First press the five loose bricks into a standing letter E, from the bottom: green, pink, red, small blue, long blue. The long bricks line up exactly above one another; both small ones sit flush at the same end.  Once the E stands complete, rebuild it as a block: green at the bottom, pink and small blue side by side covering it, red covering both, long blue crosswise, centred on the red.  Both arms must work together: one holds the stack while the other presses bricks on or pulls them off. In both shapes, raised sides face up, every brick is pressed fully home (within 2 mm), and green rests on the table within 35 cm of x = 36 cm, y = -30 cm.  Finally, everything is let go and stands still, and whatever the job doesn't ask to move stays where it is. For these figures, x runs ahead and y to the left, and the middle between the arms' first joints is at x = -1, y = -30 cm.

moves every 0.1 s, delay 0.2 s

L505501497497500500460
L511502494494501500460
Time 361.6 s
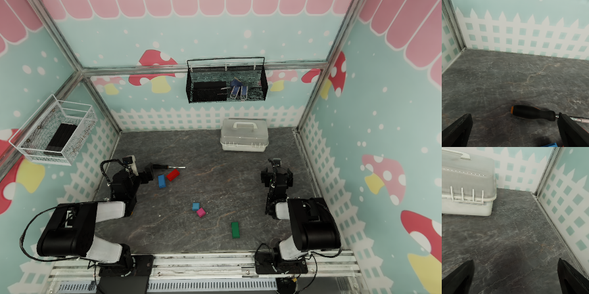C552 R566697372526532591596479480092 L402693375495530595599492507092

L525504485487501500478
L535503479482501500500
L544506473475501500500
L545511469469499500500
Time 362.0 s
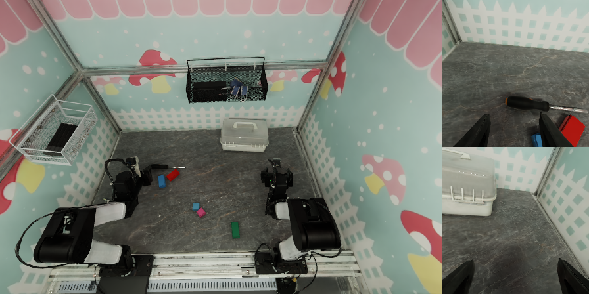C552 R566697372526532591596479480092 L407694372498537593600493505052

L545519463463498501500
L544526456459497503500
L543527451458496504500
L543529449457496505500
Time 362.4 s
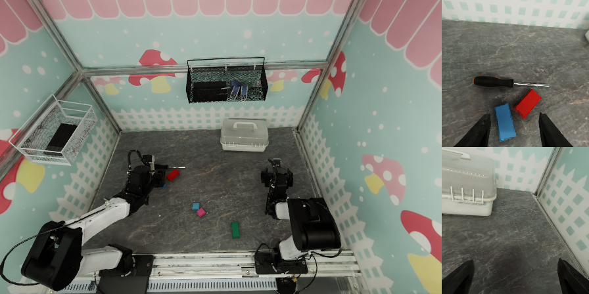C552 R566697372526532591596479480092 L427693366505559581600491500052

L541529447457496506500
L541525447458496506500
L542521447459496505500
L543518447460497505500
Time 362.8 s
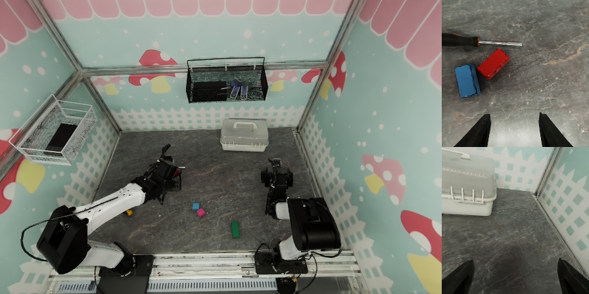C552 R566697372526532591596479480092 L446699354506585553600493499052

L537515450463497505500
L530512454467497505500
L518508462474497504500
L510505470480497504500
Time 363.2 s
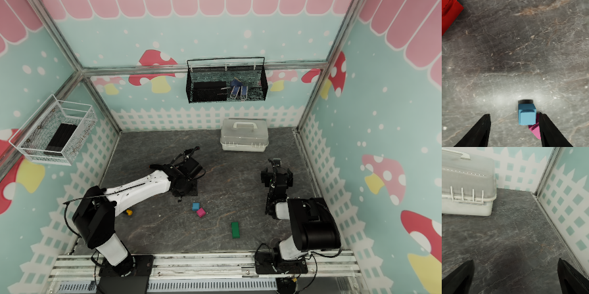C552 R566697372526532591596479480092 L465704342504598518600496501052

L501502478487498503500
L498500485491499503500
L496500489494499503500
L497500492495499503500
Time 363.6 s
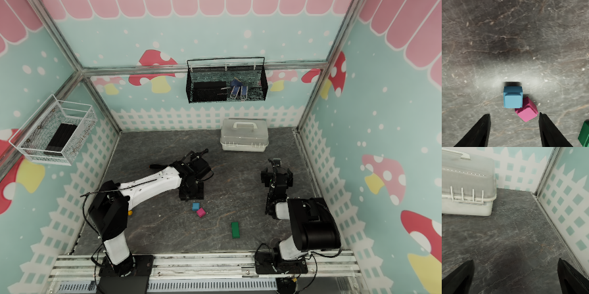C552 R566697372526532591596479480092 L468705337503600505600496503052

L498500493496499503500
L498499494497500503500
L498500495497500502500
L498501496
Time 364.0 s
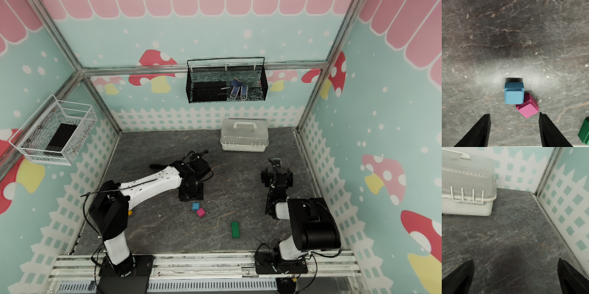C552 R566697372526532591596479480092 L468705336502600503600497504052

L498501498
hold
hold
hold
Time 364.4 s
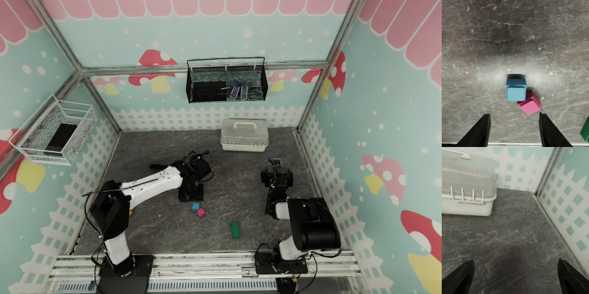C552 R566697372526532591596479480092 L468705335501600500600499504052

hold
L501507502501501500500
L502514502
L502528503501503500500
L502540502501504500500
L501542501501503500500
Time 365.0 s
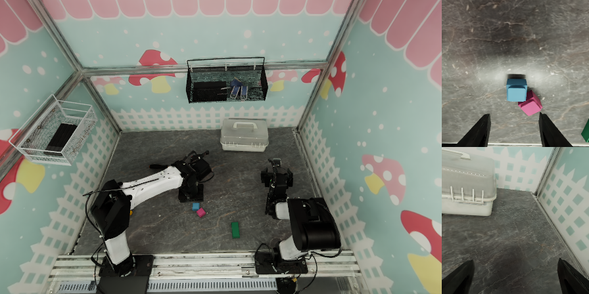C552 R566697372526532591596479480092 L468706335501600500600499504052

L502537502501503499500
L504524504502503498500
L504517504503502498500
L502511503502502499500
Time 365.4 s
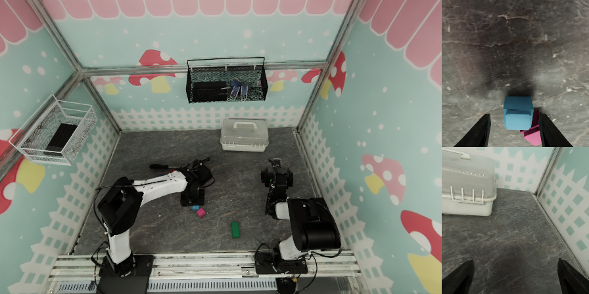C552 R566697372526532591596479480092 L467718335499600499600501503052

L500508500
L499507499
L499506499
L498505499
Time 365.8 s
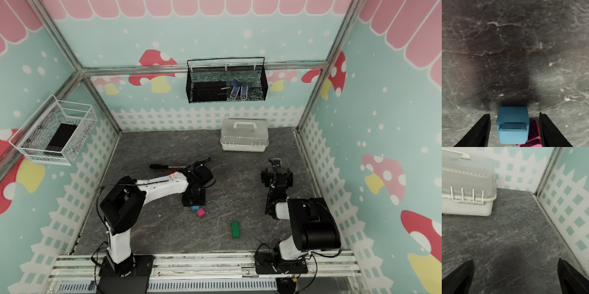C552 R566697372526532591596479480092 L469720336501600500600499502052

L498505498
L498505498
L499503499
hold
hold
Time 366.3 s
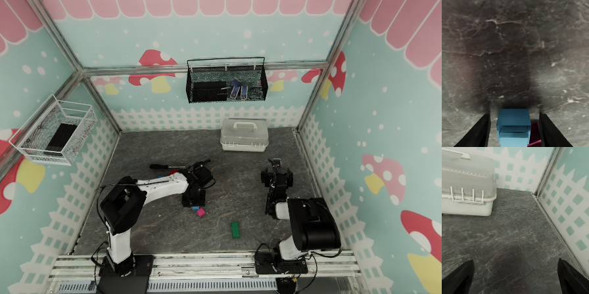C552 R566697372526532591596479480092 L468721335501600500600499501052

hold
L499500500501500500460
L499500500500500500460
L499500500500500500468
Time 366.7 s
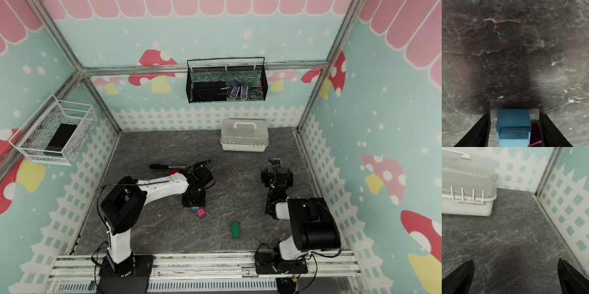C552 R566697372526532591596479480092 L468721335501600500600499501032

L499500499500500500470
L499500500500500500470
L499500500500500500470
L499492499
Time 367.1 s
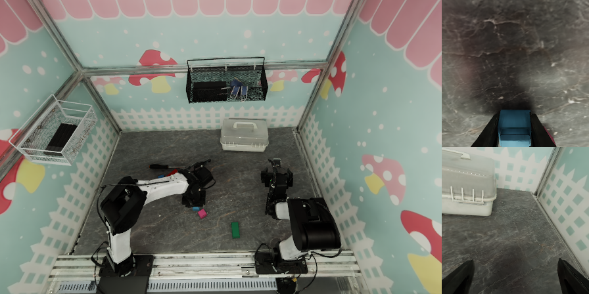C552 R566697372526532591596479480092 L468721335501600501600499500031

L499485499
L494474512500506500490
L488463525500513500490
L483464544502522499490
L475473555502527499490
L471489553500532501490
L471502549498534503490
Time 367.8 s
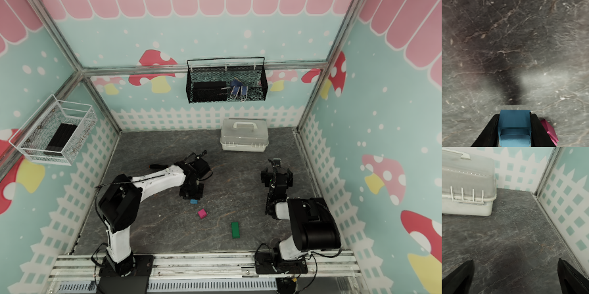C552 R566697372526532591596479480092 L465714344502600502599499488031

L479513537498530503490
L485517527499525501490
L493515515500517500490
L500511512502510498490
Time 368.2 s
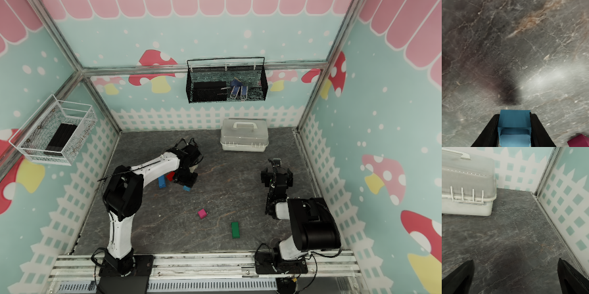C552 R566697372526532591596479480092 L456716359499600500593501463031

L504508510502505498490
L503508507502502498490
L502506505
L501504504
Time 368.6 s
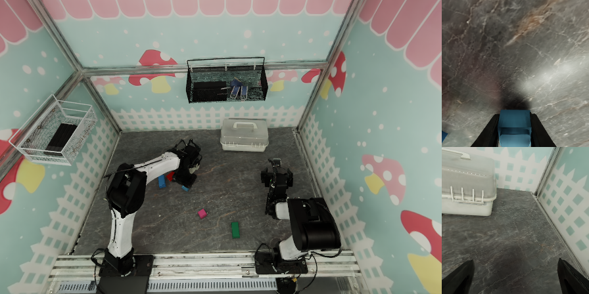C552 R566697372526532591596479480092 L455720361499600499588501452031

L502501505
L501501505
L501501504
L501501504
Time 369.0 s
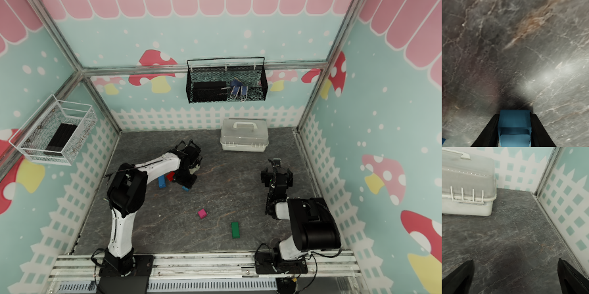C552 R566697372526532591596479480092 L455721361499600500587501452031

L501500503
L501500503
L501500503
L501500503
L501500503
L501500503
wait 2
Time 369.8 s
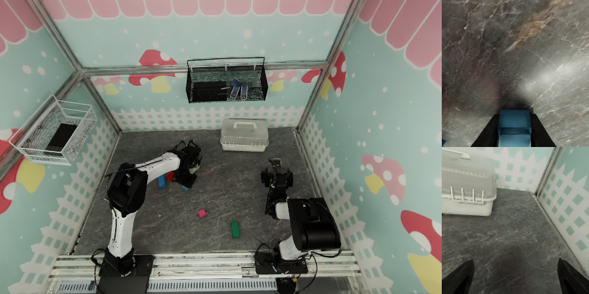C552 R566697372526532591596479480092 L455721361500600500588500452031

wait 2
L500500500500500500521
L500500500500500500521
L500500500500500500519
hold
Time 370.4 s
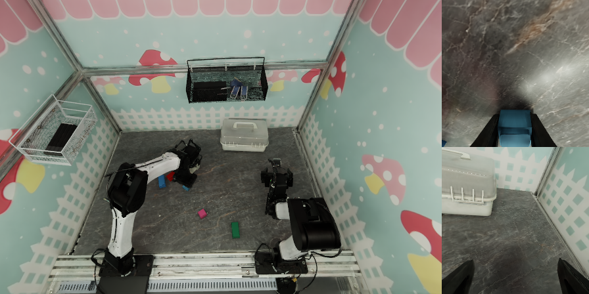C552 R566697372526532591596479480092 L455722362500600500588500452041

L500496499
L500496499
R496501496498500501460 L500489499
R493502491496500502460 L500481499
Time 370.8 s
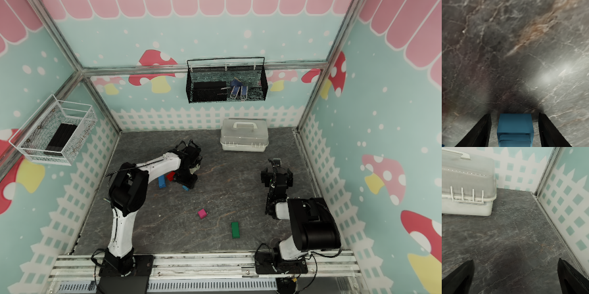C552 R566697372526532591596479480092 L455722362500600500588500452051

R484504480490500504477 L496461502501499499500
R477504471486501506500 L492442503501498499500
R472508462480502508500 L472439509501492499500
R473517456475503508500 L454444513501487500500
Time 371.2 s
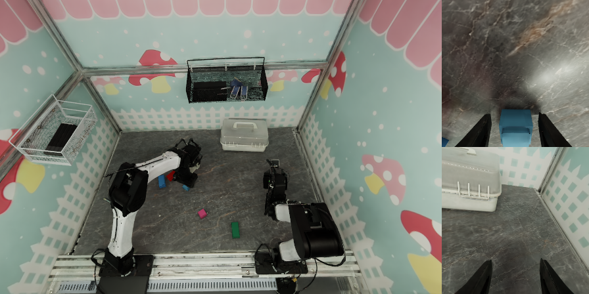C552 R561696368523537590597480484052 L455717363500600500588500453051

R473521451470504508500 L440463513499483501500
R472521447468504508500 L436480512497483501500
R470520442466504508500 L447489509498486501500
R469520437465504507500 L458490509499488500500
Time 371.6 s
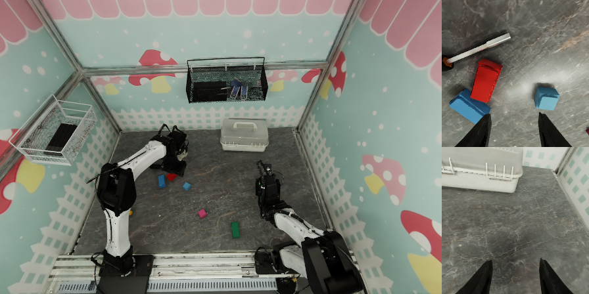C552 R550698358516555582599486491052 L441706370501600502594500467051

R469520433463504506500 L474490507500493500500
R470518432463504505500 L484490505500495500500
R469516432463503505500 L494494500
R468516431463503504500 L498497497
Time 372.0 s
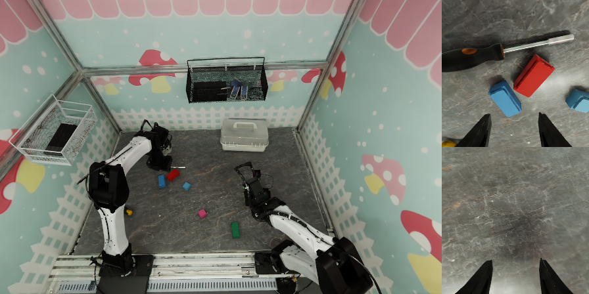C552 R536702342508578562600492498052 L426704374500600501598500481051

R468513432464502504500 L500499496
R467511434464501504500 L500499496
R472507442468501503500 L500499497
R475504449472501503500 L500499497
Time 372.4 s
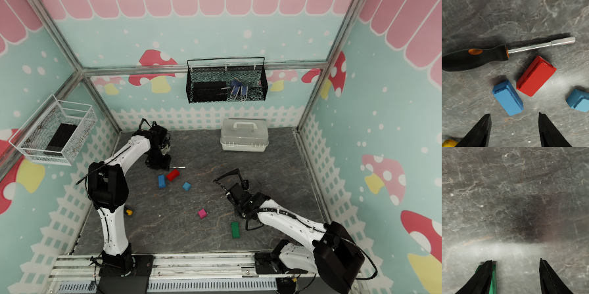C552 R523707324502595532600496504052 L425703374500600501598500482051

R483501462479502502500 L500499498
R489499471484502501500
R495497482490502499500
R499496488494502499500
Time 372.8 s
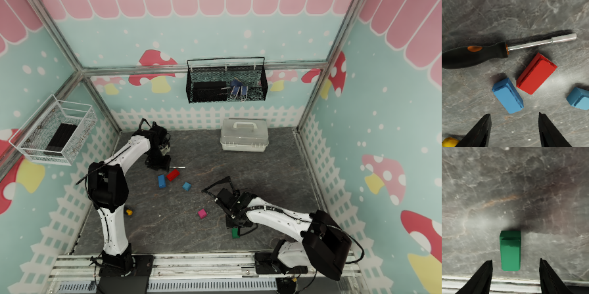C552 R515709311498600508600502506052 L425703373500600500598500482051

R501496492496501498500
R502496494497501498500
R502496495497501498500
R502496495497501498500
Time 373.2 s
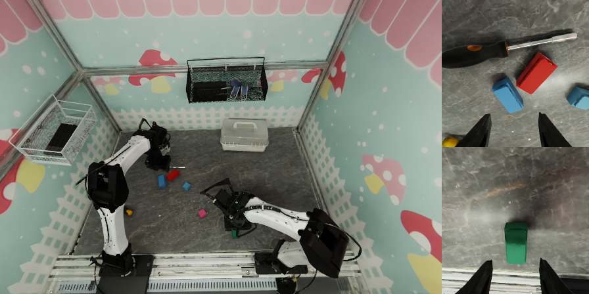C552 R513709309497600503600503505052 L425703373500600500598500482051

R502496496
R502498497
R502499498
hold
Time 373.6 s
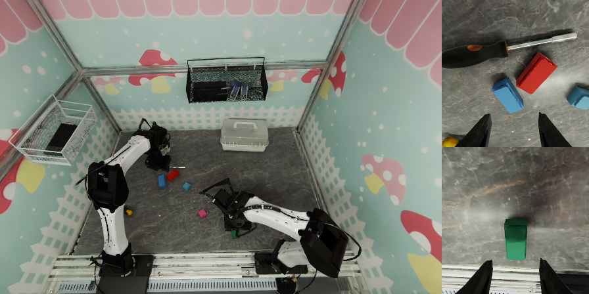C552 R514708308498600501600502504052 L425703373500600500598500482051

hold
hold
hold
R499506501
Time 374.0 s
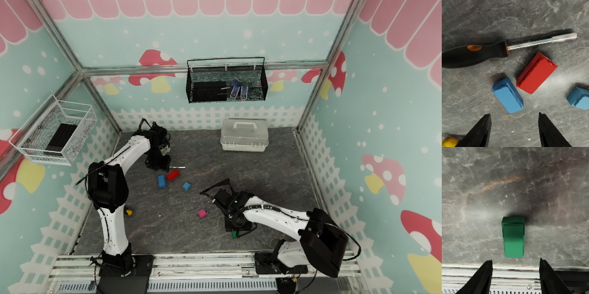C552 R514708307499600500600501504052 L425703373500600500598500482051

R498512500501499500500
R497523500
R498533499501498500500
R501534499
R499530501
R498520503502500502500
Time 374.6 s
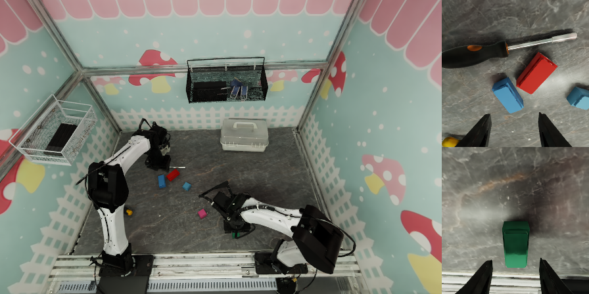C552 R514716306501600499600499505052 L425703373500600500598500482051

R498515503502500502500
R500510502
R501508500
R503506499
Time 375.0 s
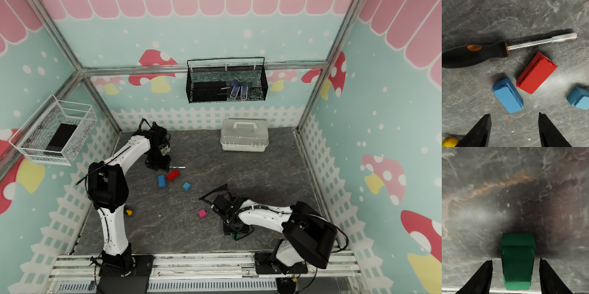C552 R513720307499600500600501506052 L425703373500600500598500482051

R504506498
R505506498
R505506497
R505505498
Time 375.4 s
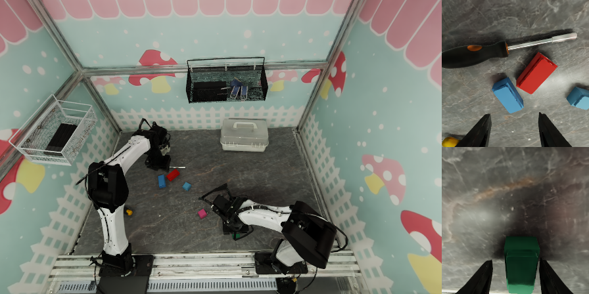C552 R512720308498600501600502506052 L425703373500600500598500482051

R503503499
hold
hold
hold
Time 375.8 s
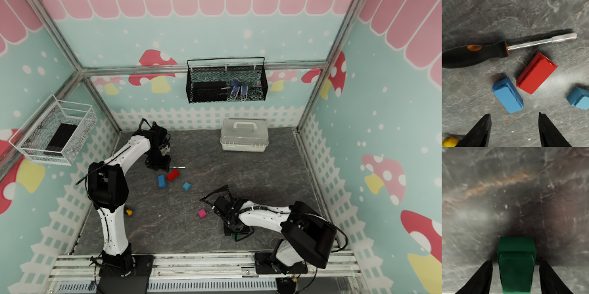C552 R513722307499600501600501506052 L425703373500600500598500482051

hold
R501500500500500500460
R501500501500500500460
R500499501500500500467
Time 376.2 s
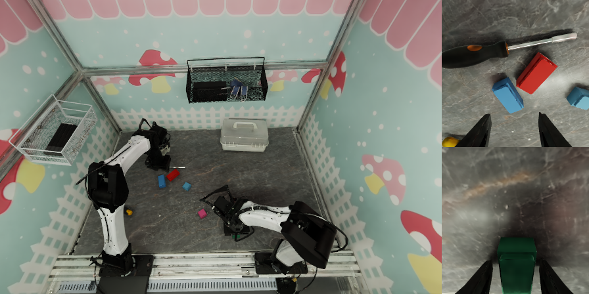C552 R513722307498600501600501506042 L425703373500600500598500482051

R501500500500500500470
R500500500500499500470
R500500500500500500470
R501490500
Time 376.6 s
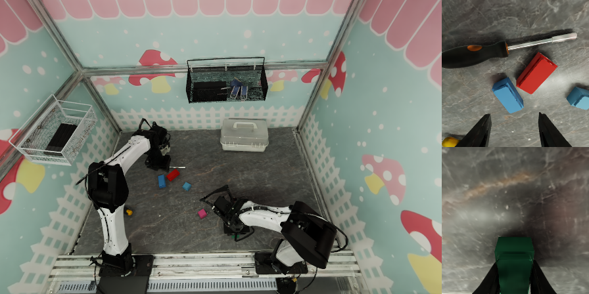C552 R513722307498600501600502506030 L425703373500600500598500482051

R500481500
R492460504500496500490
R480441510501492501490
R460446519502483502490
R451462521501475500490
R447485520499469496490
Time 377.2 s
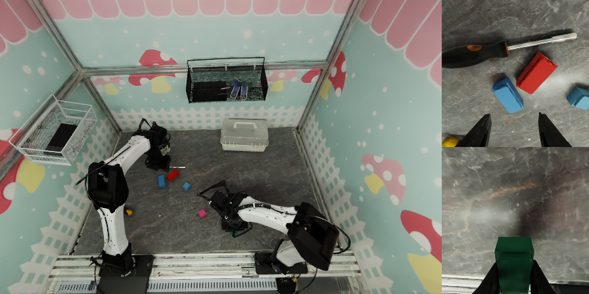C552 R509711310497600502600503509030 L425703373500600500598500482051

R444496522499466495490
R440497525500465497490
R436494527501464499490
R437494528501464500490
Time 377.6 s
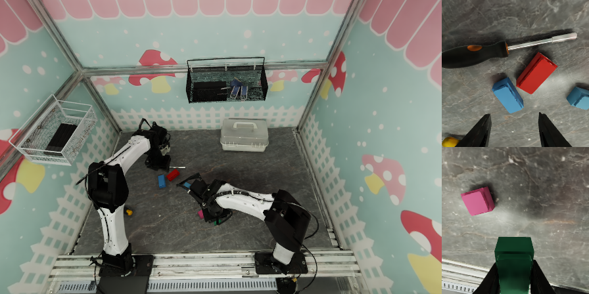C552 R487706319499600500592501539030 L425703373500600500598500482051

R439495526501464499490
R446497522500466498490
R451499519500468497490
R458507515500471497490
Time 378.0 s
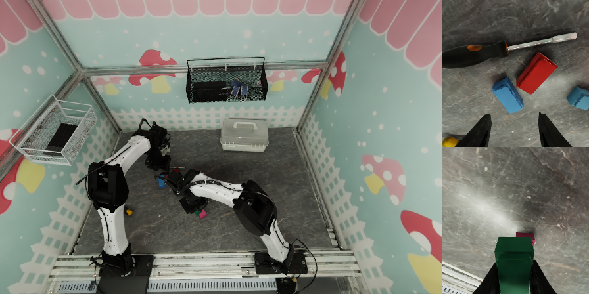C552 R467705328497600501577502564030 L425703373500600500598500482051

R462513513500473497490
R476528507499479496490
R486539503499484496490
R497535498499490496490
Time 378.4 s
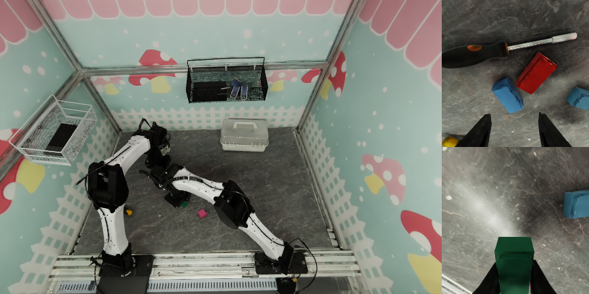C552 R451709335496600502558501582030 L425703373500600500598500482051

R496527499500494499490
R495518499501496501490
R494514500501497502490
R494509499501497501490
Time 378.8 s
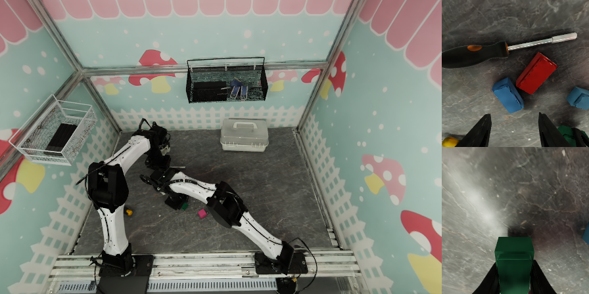C552 R451719335500600500550500587030 L425703373500600500598500482051

R494505500
R495503499
R495503499
R495503499
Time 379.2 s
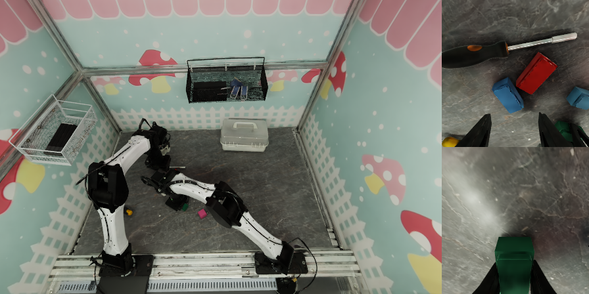C552 R450721335500600500549500587030 L425703373500600500598500482051

R496503499
R496502499
R496501500
R497500501
R498500501
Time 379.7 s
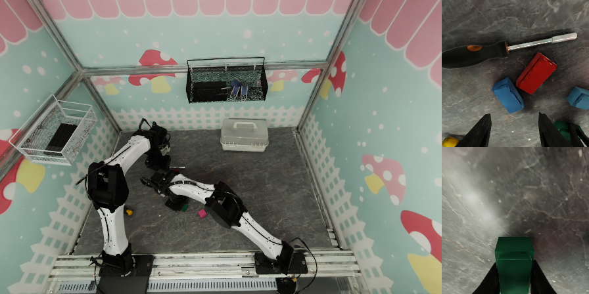C552 R450721335500600500548500588030 L425703373500600500598500482051

hold
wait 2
R500500500500501501521
R500500500500501501521
R500500500500501500519
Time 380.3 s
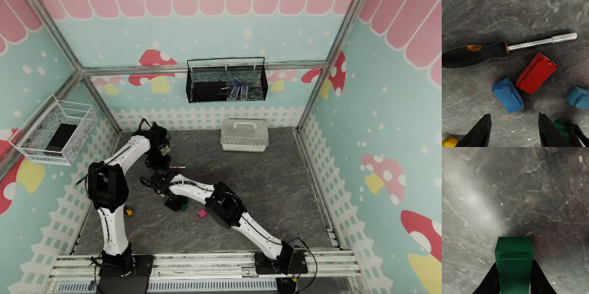C552 R449722335499600501548500588031 L425703373500600500598500482051

R502500499
R502500498
R502500498
R502490499
R502481498
R506462501501502502500
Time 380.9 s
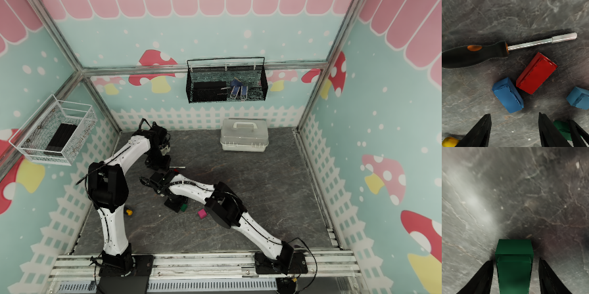C552 R449721335499600501548500588050 L425703373500600500598500482051

R510448502502503505500
R520449504505505509500
R524448507508506514500
R527458513511509518500
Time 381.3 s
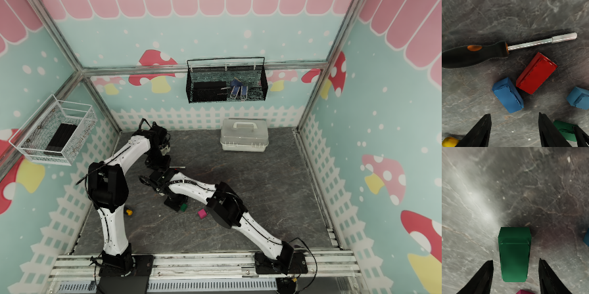C552 R450716334499600501548500588050 L425703373500600500598500482051

R521468521513510522500
R521479524515511523500 L506500495500498500500
R520483525517511525500 L511501490499495500500
R522482526520512527500 L524504475496488500500
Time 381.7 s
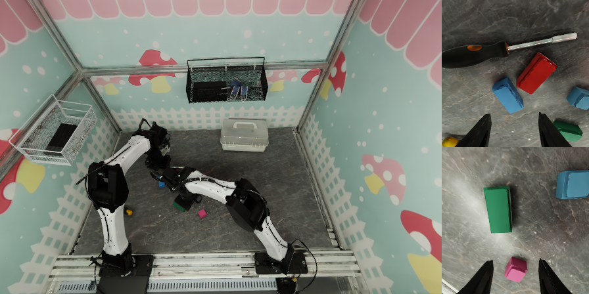C552 R464708334490599507554500584050 L425703373500600500598500482051

R522477530523512529500 L537506463494482500500
R525474533527513531500 L547508454493476500500
R527473536529514532500 L550508451493472499500
R532473537532515532500 L550508451493469498500
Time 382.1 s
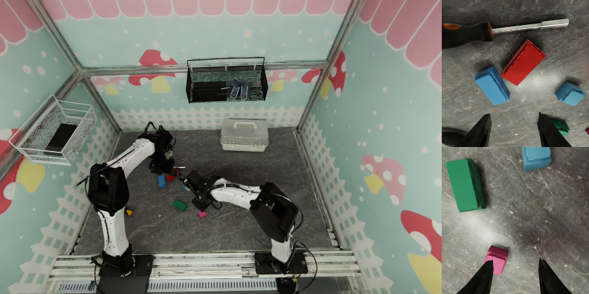C552 R478709335475595520563500578050 L433704366499600496600501491051

R535471540534516532500 L550508451492467498500
R535471540536516531500 L551509451492466497500
R534470540537515530500 L551510450492466497500
R527472537536513527500 L550509450492466497500
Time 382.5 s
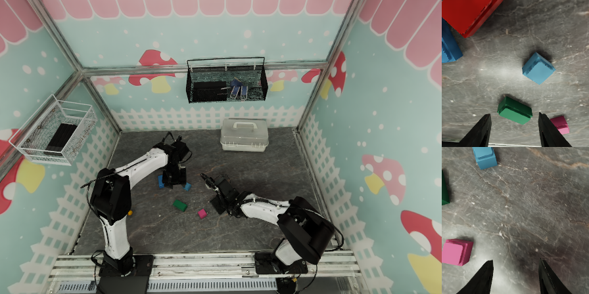C552 R495711340461581544574499567050 L449706350501599490599500515051

R522472535534511524500 L550508453492466496500
R512470532531507521500 L544507460493469496500
R508471528527505517500 L538507465493472496500
R502467523524503514500 L526506476495478497500
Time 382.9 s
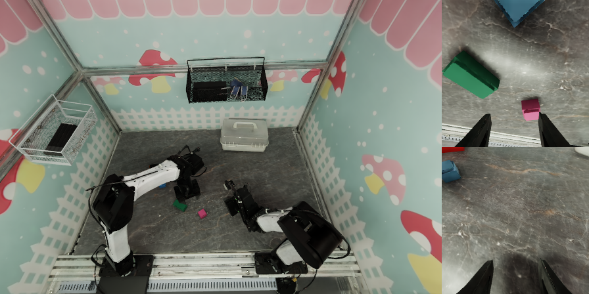C552 R508716345457562565583500555050 L465709334508598484591499541051

R499466519521502512500 L518505483496483498500
R497467515517500510500 L510503490497489499500
R498472512513500508500 L505502494498493500500
R499476509510500506500 L502502495498496500500
